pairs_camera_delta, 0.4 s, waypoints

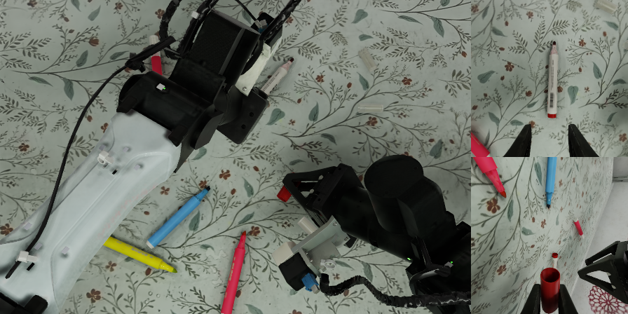R 80 39 673, -66 -27 70, -48 -56 -67, 15. L 8 -83 706, 30 -16 94, 79 59 -16, 36. Camera 750, 0 -26 -97

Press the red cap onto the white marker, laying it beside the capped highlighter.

R: position x=-12 y=-8 z=-24 rotation rx=+5.0 ry=-6.6 rz=-3.0 grip=-15 | L: position x=+15 y=-10 z=+20 rotation rx=+1.0 ry=+1.1 rz=+1.2
